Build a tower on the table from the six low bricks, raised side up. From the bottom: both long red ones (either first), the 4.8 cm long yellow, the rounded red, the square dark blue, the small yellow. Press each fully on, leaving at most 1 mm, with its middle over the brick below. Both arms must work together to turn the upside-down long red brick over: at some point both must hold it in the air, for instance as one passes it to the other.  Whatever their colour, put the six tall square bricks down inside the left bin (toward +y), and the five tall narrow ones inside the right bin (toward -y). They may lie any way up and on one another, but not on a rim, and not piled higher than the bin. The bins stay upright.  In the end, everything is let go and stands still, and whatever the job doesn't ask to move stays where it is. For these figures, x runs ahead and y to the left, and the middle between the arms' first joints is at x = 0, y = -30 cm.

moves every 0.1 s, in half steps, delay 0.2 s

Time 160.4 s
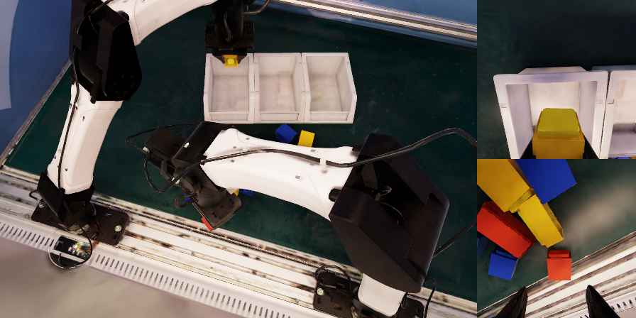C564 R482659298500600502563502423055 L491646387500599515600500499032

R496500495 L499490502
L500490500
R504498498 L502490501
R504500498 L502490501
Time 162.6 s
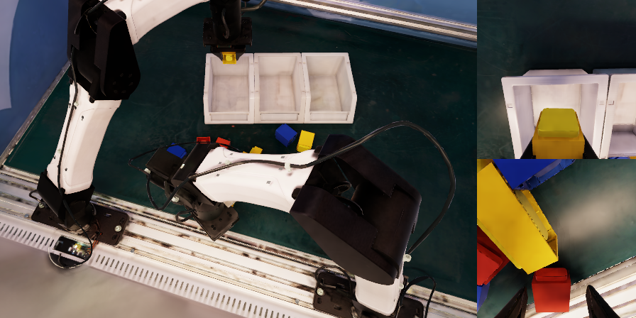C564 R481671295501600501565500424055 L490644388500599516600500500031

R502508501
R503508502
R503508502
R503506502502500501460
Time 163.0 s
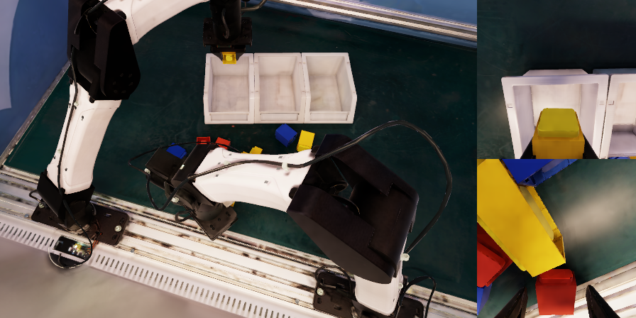C564 R480671295500600501565501424055 L490644388500599516600500500031

R501504503502500501460
R503500502500500500465
R503498502501500498470
R505484499499500497470 L501510498507498504490
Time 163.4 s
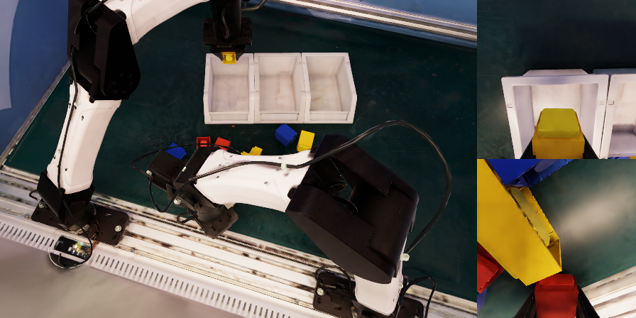C564 R481672295500600501565501424031 L490644388500599516600500500031

R508470498499500497470 L501516498512498507490
R508440498 L500542504513498505490
R504410500 L505560512511498501490
R498402503 L506560517510498499490
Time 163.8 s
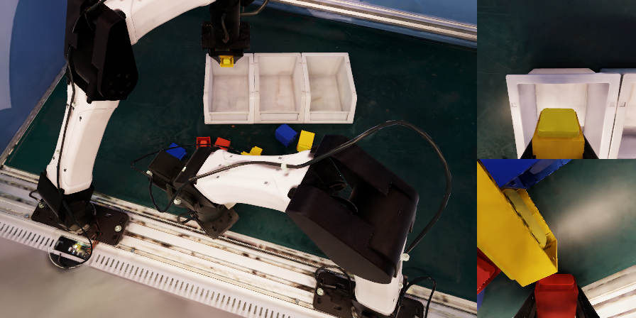C564 R482672294502600500565499424031 L488647387496598517600504501031

R507396516503496502490 L509556524509498496490
R524400523503494499490 L513552526507500495490
R534404526502490497490 L511552525506500497490
R545420546505486499490 L508548518
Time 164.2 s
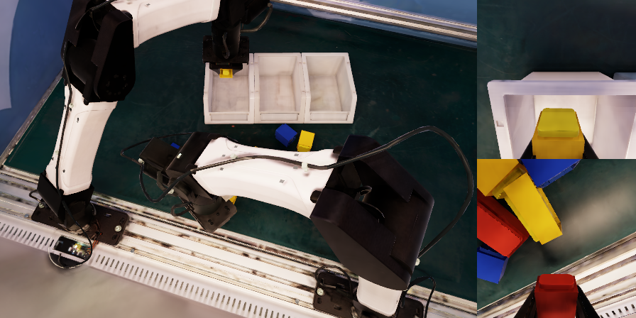C564 R481660296501600501566500425031 L488656387496598519600504501031

R552438562509480500490 L501550510499500502490
R560454573511476501490 L497552505
R558462579513474501490 L497544505
R558466579514472499490 L495542504497500505490
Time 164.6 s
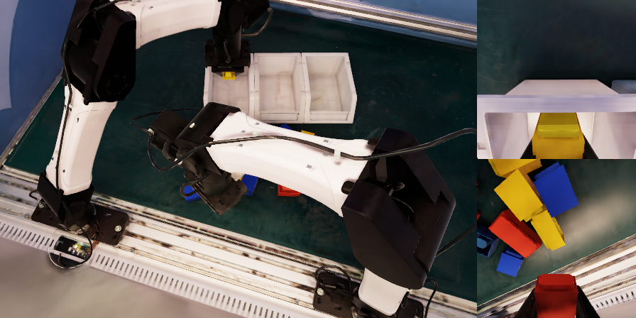C564 R487653304500600502570501428031 L489659388498598521600502501031

R557468578514470499490 L497538505497500505490
R539470557513474501490 L495538504497500505490
R537468560515474502490 L495538504494500506514
R540466567516474500490 L495538501494500506510
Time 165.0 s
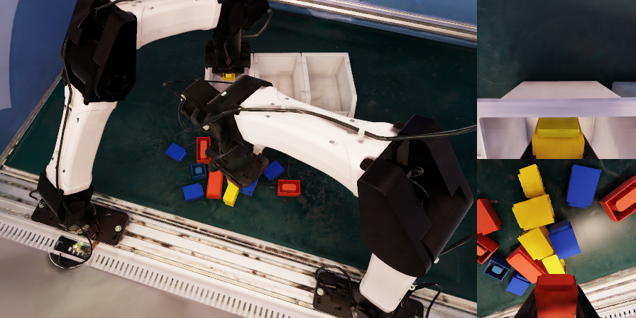C564 R497652315501600504576502435031 L489659388498598522600502501031

R548464581518474501490 L495534501495500504509
R537462569518480501490 L498518503
R535462573518478501490 L498504503
R535466575516474500490
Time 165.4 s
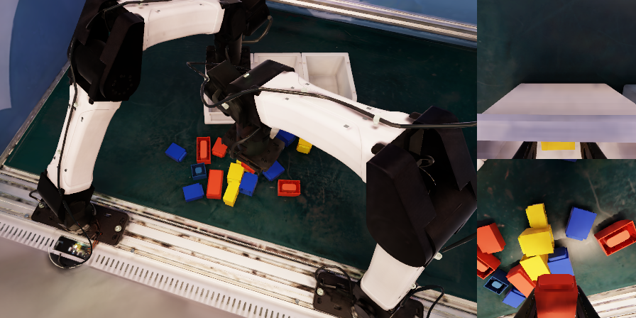C564 R505651323501600506581502442031 L489664388496598520600504501042

R544468585516472500490 L498500499499502502500
R538476570514480499490 L498502496
R538482567514478496490 L496492495
R540482571514476496490 L494484494498500503500
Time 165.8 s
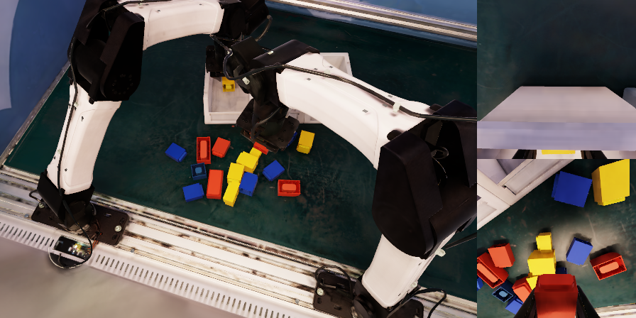C564 R511648333499599510586506449031 L489664389496598520600504502042

R545480586515474497490 L494476494
R537480572514480496490 L496476495
R537480572514478496490 L500454500
R538478575514476496490 L503434502
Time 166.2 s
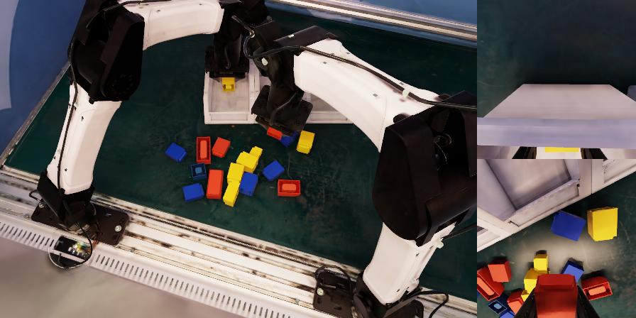C564 R518648342500599512590506457031 L488664388494598518600505501042

R545478586514474496490 L505416503
R539480568513480498490 L503430502
R541480565511478497490 L499424495
R540480567512476495490 L499416490500502500500
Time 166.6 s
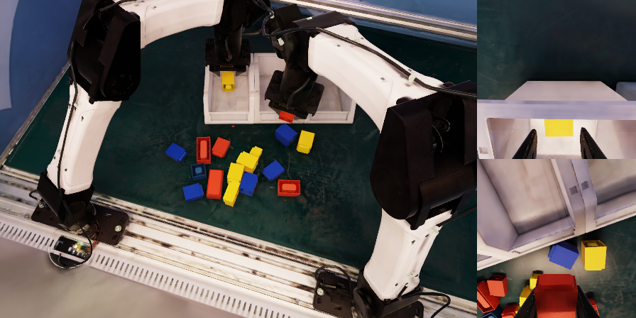C564 R525647351500599516594506465031 L489657389495598520600504501042

R546476581514474496490 L501398489
R537480560511480497490 L501420489
R540482559509480496490 L506448462501508498514
R540480564509476496490 L511474437500514500514
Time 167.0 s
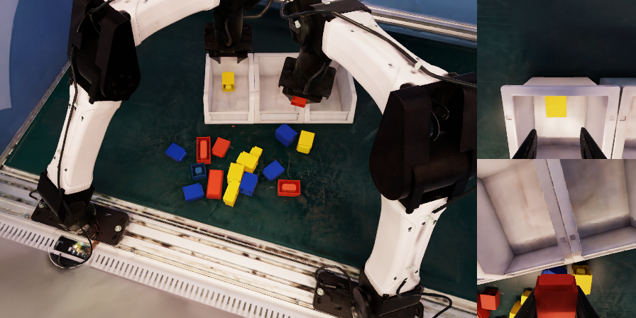C564 R532646361500598519596505474031 L490644390497598522600502501042

R548478578509474496490 L520470421505518496508
R554480579509474496490 L536458417513522489500
R559480575507474495490 L542458418516522484500
R552480566507474495490 L536470424516520484500
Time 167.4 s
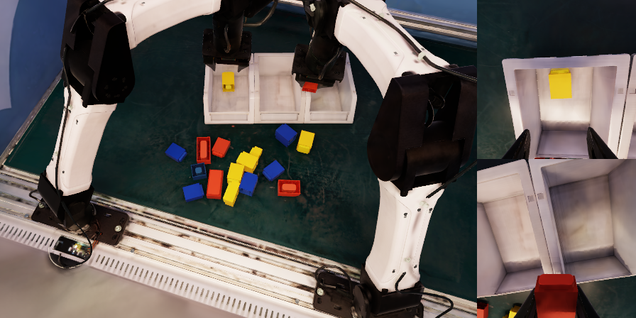C564 R539646371500597522598504483031 L490647379494598518600507495055

R541484558505476496490 L534484428515520486500
R535490548502478497490 L534492428515518486500
R531492543501480498490 L539490428513518485500
R520500530498484499490 L540488426513518485500
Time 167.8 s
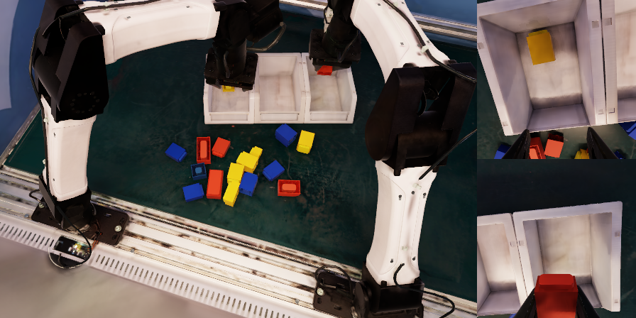C564 R547645382500597525600502492031 L492648365499598521598505483055

R512502519498488499490 L540486426514516483500
R506504510497492501490 L537490427513516485500
R502498508 L535490426513514485500
R502492508 L534488432513514485500
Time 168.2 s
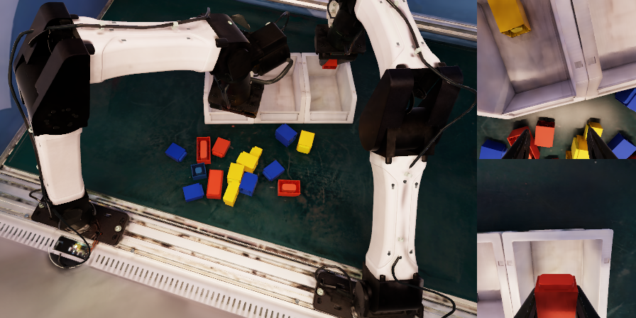C564 R549647385500597523600501498031 L496652351503597524596504472055

R503488506 L528488438511510485500
R503486506 L524482458511506485500
R502484508 L521480468508504486500
R502484508 L519482471507504488500
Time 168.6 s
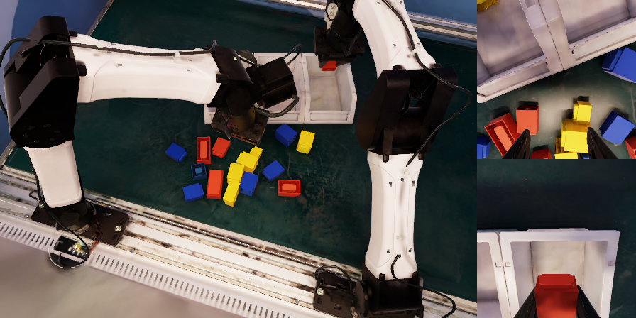C564 R549648385500598521600501499031 L499654340507596527593504463055

R504486509 L517482470507504488500
R504492505 L517482470506504490500
L514480476506502490500
L513478485506500490500
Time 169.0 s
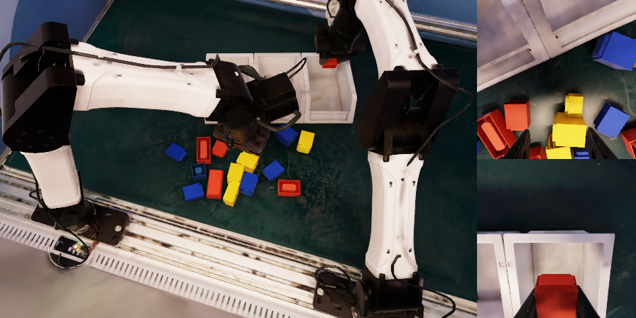C564 R549646386499597524600501499031 L500656336509596528592503460055

L509482489505500491500
L505486491505498491500
L503490490504500493500
L504492489502500492500
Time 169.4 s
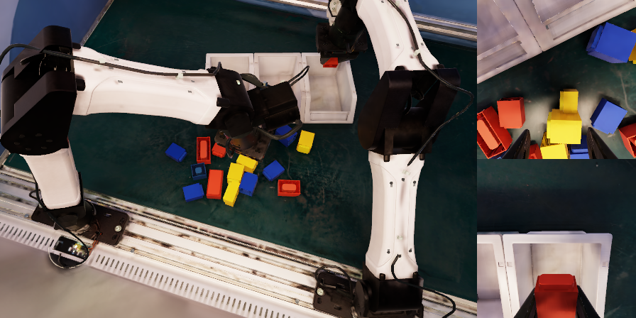C564 R550646386499597523600502499031 L501657335509595529591504460055

L508486491502500492500
L509482492503500490500
L511480493503500490500
L508480493502500492500
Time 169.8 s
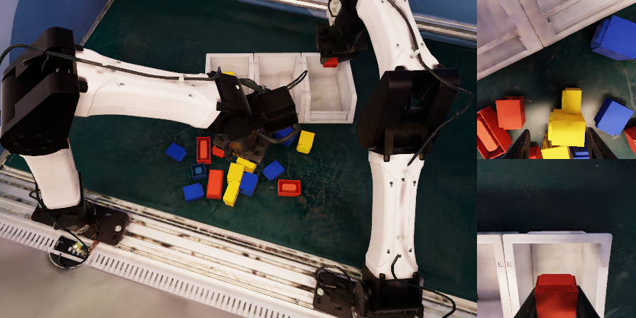C564 R550646386499597523600502499031 L500658334509595529591504460055

L508478493502500492500
L508478493502498492500
L507480495502498492500
L504484498
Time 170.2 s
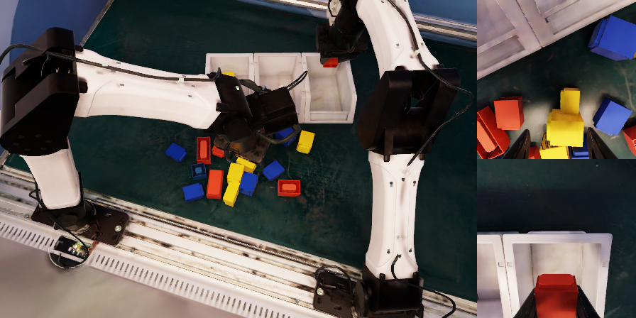C564 R550647386499597523600502499031 L501657334511595530591502460055

L502492501
hold
hold
hold
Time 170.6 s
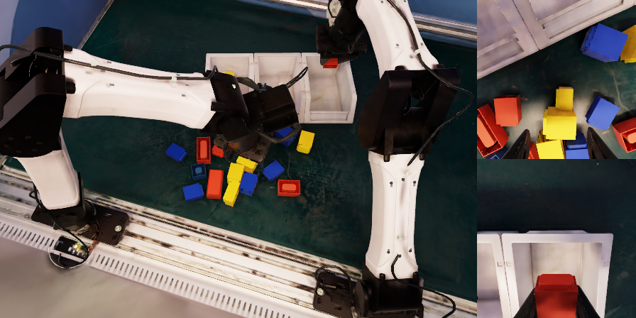C564 R550647386499597523600502499031 L501655334513594531592500460055

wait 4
L505520496500506500500
L509538492501512498500
R495522504503500499490 L508546491501512498500
R492544509504500498490 L508546493500510500500
R493564512 L511538497500508500500
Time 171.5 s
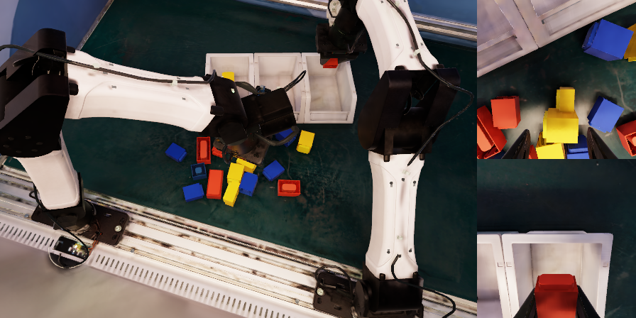C564 R550648386499597523600502499031 L501659333513594531591500459055

R499558522511500497490 L510538499
R499532527514500499490 L506532497
R502526529514502499490 L505534496
R506526533514502499490 L504536498
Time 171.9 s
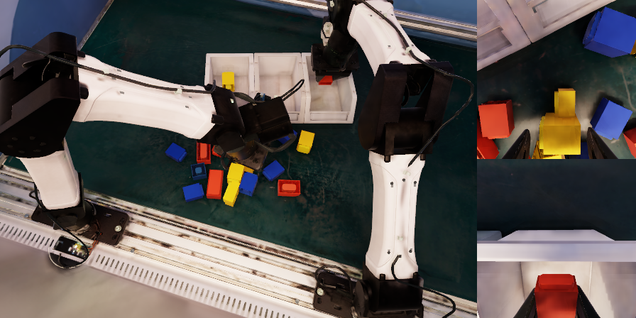C564 R550663384499598518600501499031 L501663333515594531590500457055

R507530525510502499490 L502540497
R505534512 L500544496497504505500
R503526506 L500534496497504505500
R502518504 L502524497
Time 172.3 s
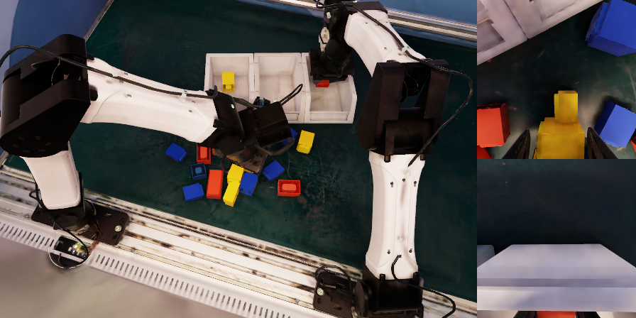C564 R549667388499597523600502500031 L501666333515594531590500457055

R502506508501502498514 L502518497
R503504506499502497510 L502516497
R502504504499502497509 L500516496
R505504503 L500516496
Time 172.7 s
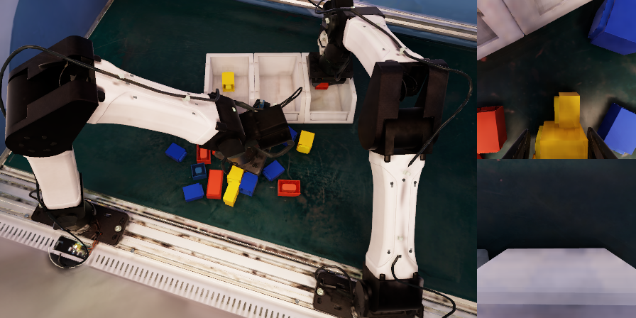C564 R549669388499597524600502500042 L501667333515594531590500457055

R505494499 L500514496498504503460
R504478498501500498500 L500508496499502502460
R500450496503500499500 L500504496497502501460
R501424494504500500500 L499502495497502501460
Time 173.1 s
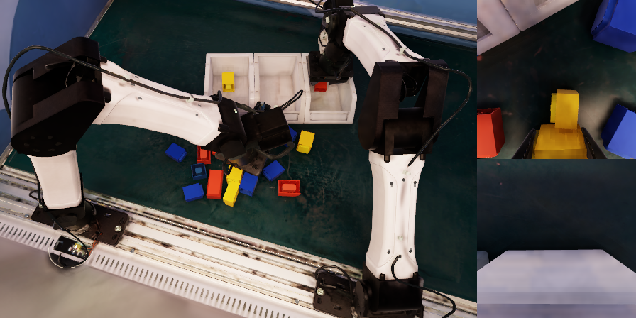C564 R550668388499597524600501499041 L501669333514594531590501456042

R501412494507500499500 L498502496497502501460
R502390497513500501500 L496492495
R500374496516500500500 L495484497
R501360498518500501500 L493474496498500503490
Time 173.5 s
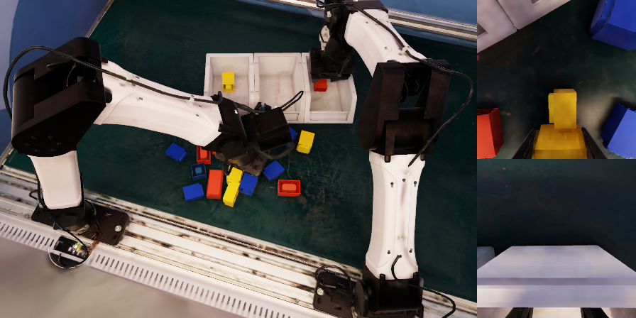C564 R550661387499597525600501499041 L501669332514594530590501455042

R500386500516500500500 L493474496
R497382489514492499500 L495438497
R492376477511484497500 L500404500
R487396470507476495500 L506376501
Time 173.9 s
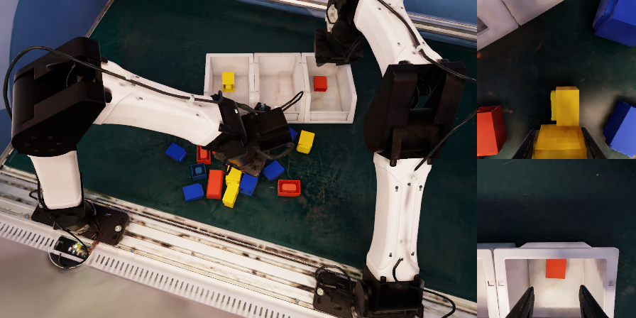C564 R550649389499595531600501500041 L500669332511595529589504455042

R486418464506468494500 L507364504502498492490
R481450457499464493500 L496372502
R474476453495460493500 L483394525500492500490
R469492453492458493500 L475410548499486502490
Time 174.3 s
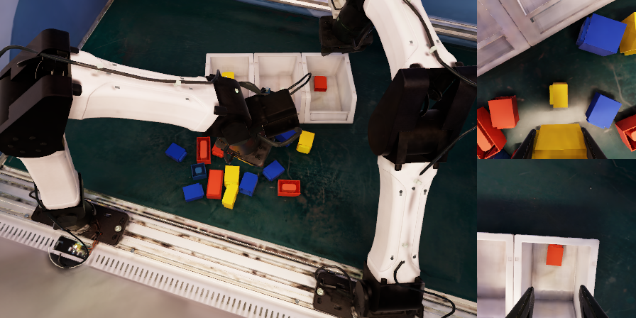C564 R550638386499594534599498510041 L502653332513595530589501455042

R467492456494458494500 L474422561497484501490
R468484459496458495500 L471444575498480499490
R469478462498458496500 L473464579498480499490
R470478460498458499500 L475480585498480499490
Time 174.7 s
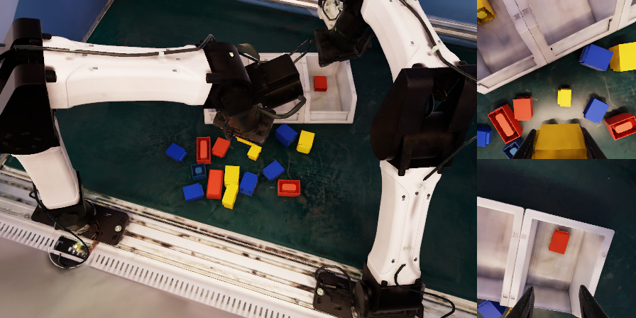C564 R548642380498596527596494528041 L501642341511595530592501462042

R475478467500468500500 L486486561498486499490
R474480465497468501500 L488488562498486499490
R471482465499466502500 L487486566498486499490
R468486459497462501500 L485484583499482497490
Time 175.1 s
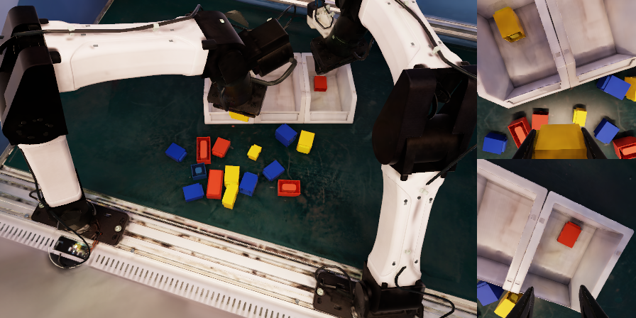C564 R546642377496597524591493542041 L497642352508595530596502471042

R471482465499470502500 L485486567501486498490
R472480468499468502500 L483486566500484500490
R473482466499466502500 L485486567500484500490
R471488458497462501500 L485484583501480498490
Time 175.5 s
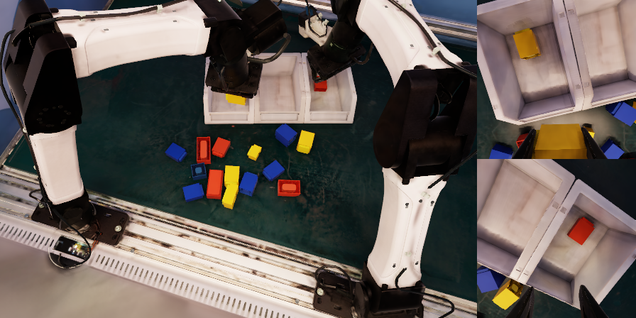C564 R543644373494598520584494554041 L495642363505595530598502479042

R468490454496458502500 L474486594501478498490
R467490453496456502500 L472486594500478500490
R467488456498456503500 L477486586500480500490
R465490452498452503500 L481490581501482498490
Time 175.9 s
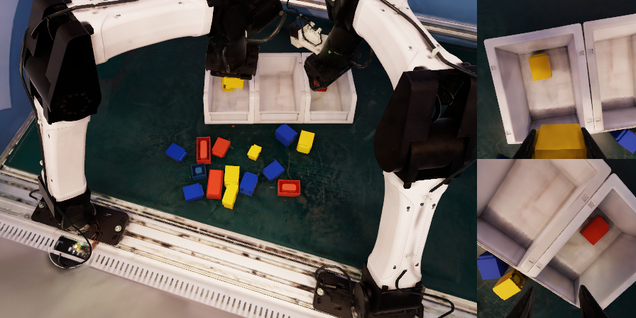C564 R541646368492599515573495568041 L493642377502595531599501489042

R462492449497446505500 L480494579501482498490
R460494445497442505500 L483506555501486498490
R459494442496440507500 L486514533501490498490
R459496440498438508500 L490506513
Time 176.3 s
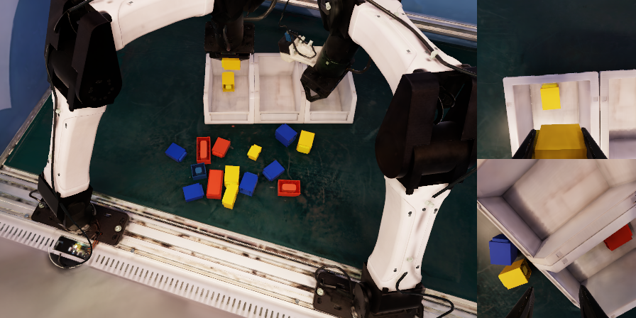C564 R538648361490599509557498582041 L491643389500595532600501498042

R460496441497438510500 L495502509
R461496439497438510500 L496498507
R460496441499438511500 L494498506
R460498436498438512500 L495498504
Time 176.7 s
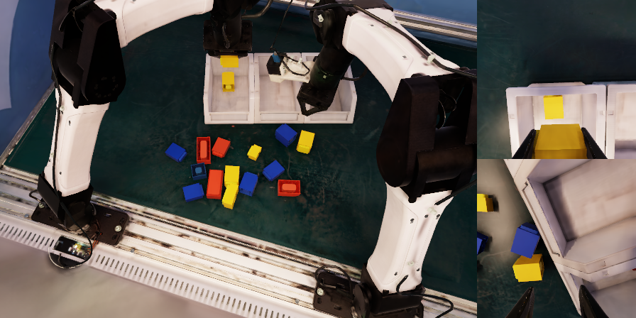C564 R534650354486599503532502595041 L490644390500595532600501499042

R459498435497438514500 L495498504
R460498436497438514500 L495498504
R460498436497438514500 L495500504
R462500433496438516500 L495500504
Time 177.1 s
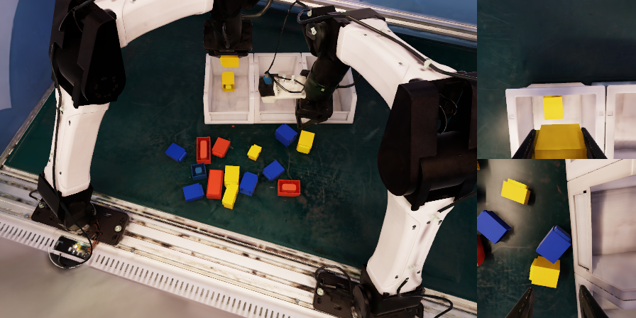C564 R530652347483598497504504600041 L490644390500595532600501499042

R462500433497440517500 L496498502
R463500431496440519500
R462500430496440519500
R462498433497442521500
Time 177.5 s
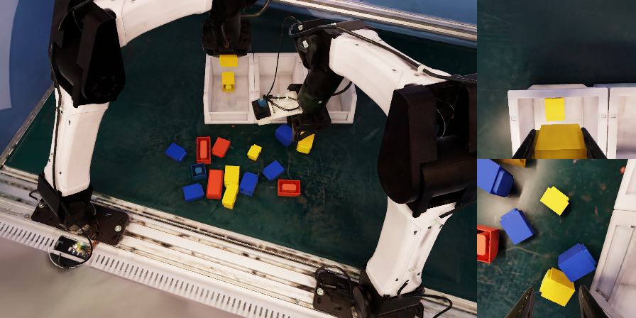C564 R525655340480598490477505597041 L490645391499595532600501500042

R467498437496448519500
R472494447497458517500
R476494454497464517500
R479494456497470514500
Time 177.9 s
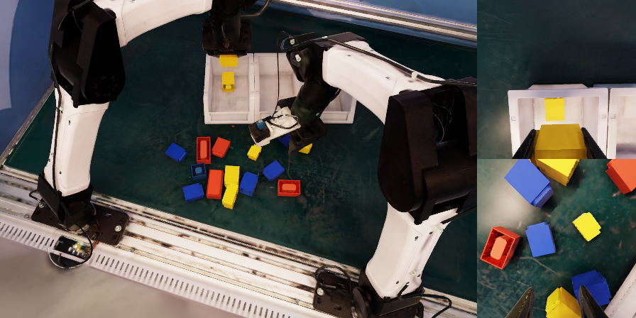C564 R521657333477596485453503588041 L490645391499595532600501500042

R481494457497474514500
R483498461496480511500
R486500464495486509500
R488502468493490508500
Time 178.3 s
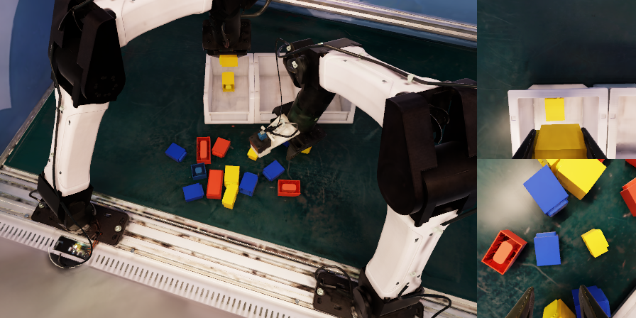C564 R520658331475595483443500582041 L490645391499595532600501500042

R490504469493492508500
R490500469492494507500
R493498468493494505500
R492494470493496505500
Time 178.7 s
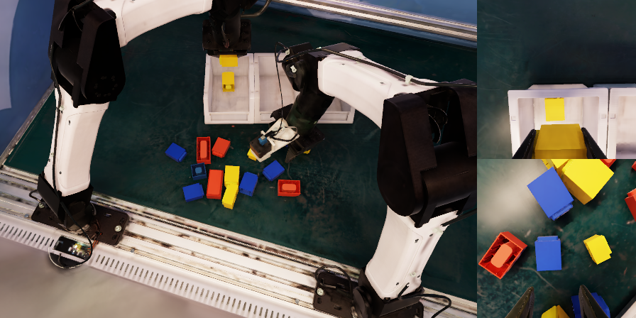C564 R519660330475595483441499581041 L490645391499595532600501500042

R492494470491496504500
R492494470491496504500
R492494470491496504500
R495494472491496504500
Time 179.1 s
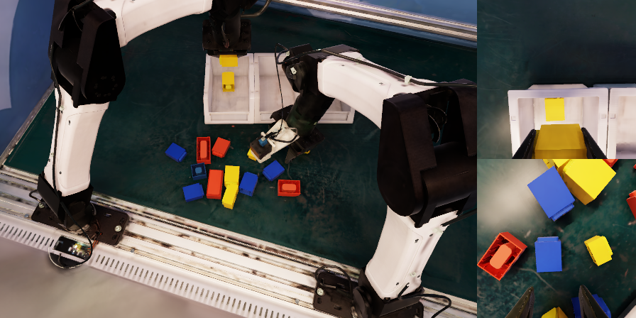C564 R519660330474595483441499580041 L490645391499595532600501500042

R499492477494498503500
R500492484
R500494491
hold
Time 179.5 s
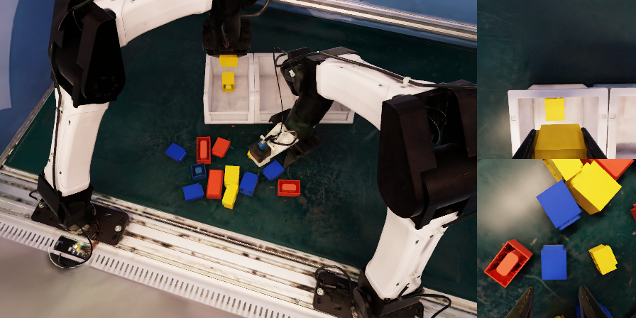C564 R518660327473594480439500579041 L490645391499595532600501500042

hold
hold
hold
R500524504500498500507
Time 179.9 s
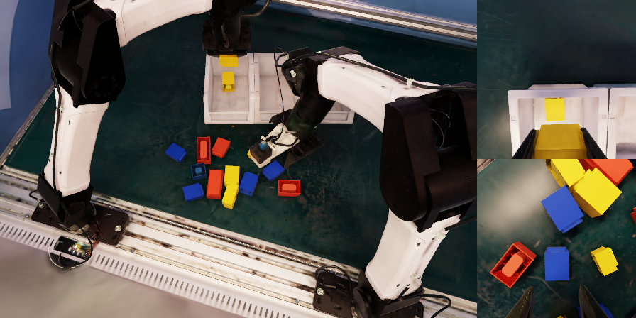C564 R518659326473594479439500579041 L490645391499595532600501500042

R498546508502496501506
R498554508
R497558510
R498554512
R497548514
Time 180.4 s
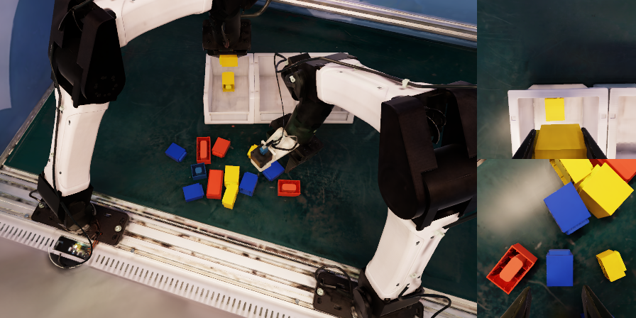C564 R518664326473594478438500578047 L490645391499595532600501500042

R496546511500500500500
R498544508
R499536506
R500528504
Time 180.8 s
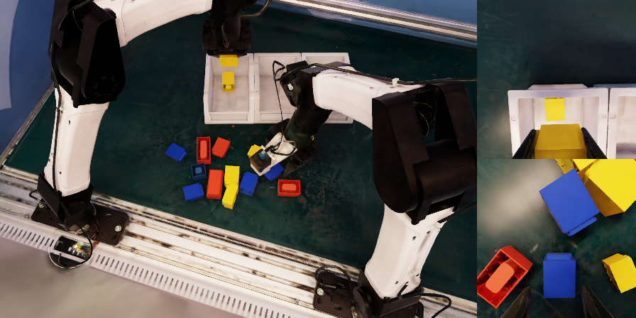C564 R518668326473594478438500578047 L490645391499595532600501500042

R499520506
R499520506
R500520504
R500518504
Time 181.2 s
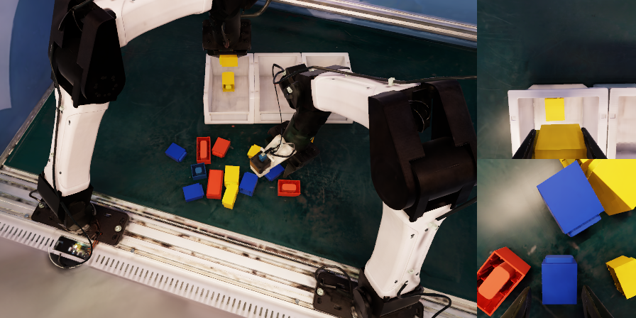C564 R518669326473594478438500578047 L490645391499595532600501500042

R501516503498500499460
R501510503500500500460
R502504501500500500470
R501502498498500499470
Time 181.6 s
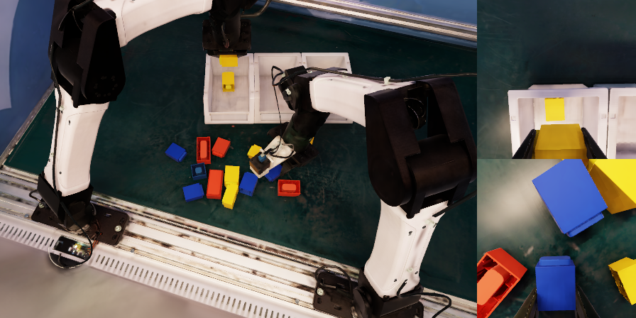C564 R518672326473594478438501578031 L490645391499595532600501500042

R502488497498500499470
R503472495
R503444495
R503414495
R501406498
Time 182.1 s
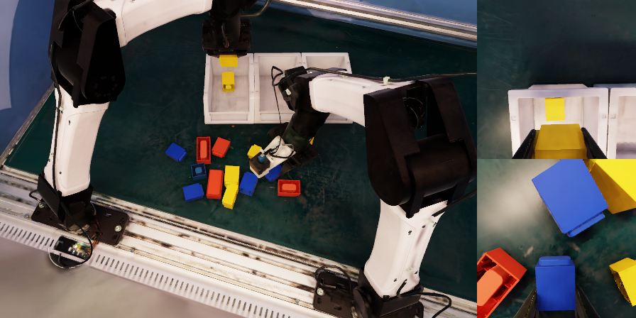C564 R518671326473593477438502578031 L490645391499595532600501500042

R500390500503502499490 L503490499504500500490
R503388495 L506480501507502499490
R505384491 L509472500510502499490
R504410489 L507474504509500500490
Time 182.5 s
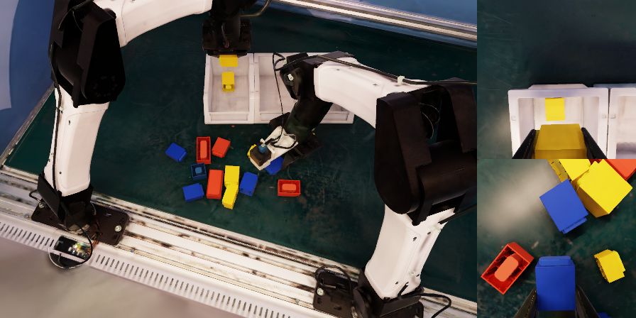C564 R518659327473594478438501578031 L490644391499595532600501500042

R512414495497514494490 L507482504518500501490
R518414505497528489490 L506492506526500503490
R523428520501542487490 L502500504526500503490
R530450528503550483490 L503504506524500502490
